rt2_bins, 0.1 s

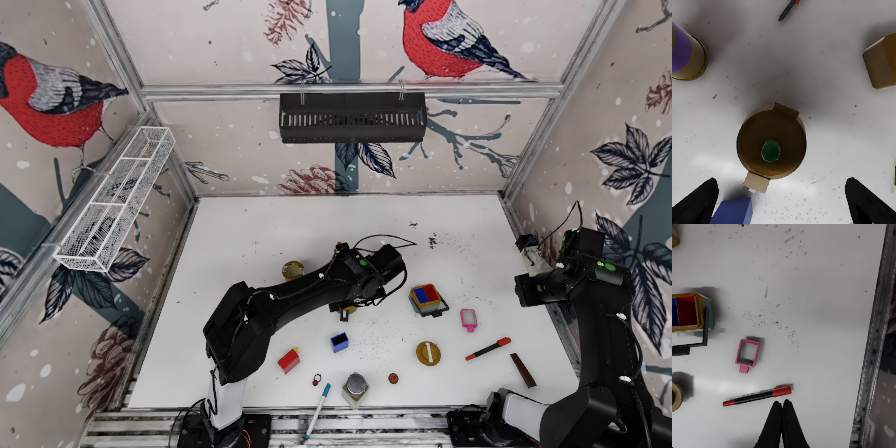R 250 -381 186, 40 4 -92, 14 -99 2, 0. L 290 10 113, 39 8 -92, 29 -96 4, 90. Camera -119 49 883, 64 0 -77, -1 -100 -1

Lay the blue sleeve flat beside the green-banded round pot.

0 128 128 128 128 128 128 255 128 128 129 128 127 128 1
